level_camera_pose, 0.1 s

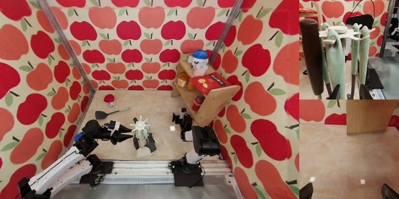R 256 804 510, -4 32 95, 100 2 3, 91. L -98 568 237, 100 0 -1, -1 1 -100, 27. Camera 903, 0 77 64, 100 0 0
R564701377496532595600502503091 L476642309600500499499501400027

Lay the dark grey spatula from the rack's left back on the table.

L477643313600500509509499400028
